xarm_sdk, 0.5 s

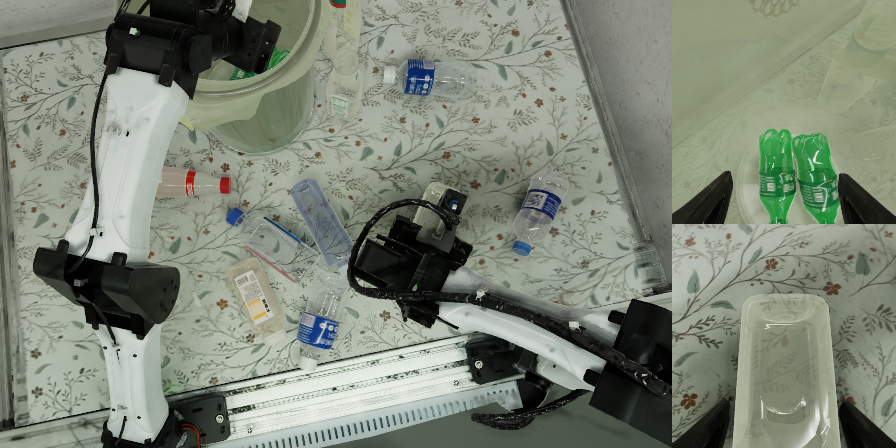R 232 -189 35, 53 -37 -76, -57 -82 0, 81. L 564 38 195, 56 -35 -75, -62 -78 -10, 74. Camera 149 -9 771, 17 -3 -98, -20 -98 0
right.set_servo_cartesian([232.0, -188.9, 35.2, 179.8, -40.3, -34.8])
right.set_gripper_position(734)
left.set_servo_cartesian([564.3, 37.6, 194.9, -172.7, -40.5, -43.2])
left.set_gripper_position(669)

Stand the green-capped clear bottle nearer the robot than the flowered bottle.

right.set_servo_cartesian([232.0, -188.9, 31.8, 179.5, -40.3, -34.9])
right.set_gripper_position(408)
left.set_servo_cartesian([555.2, 38.0, 288.9, -151.2, -45.3, -65.4])
left.set_gripper_position(675)
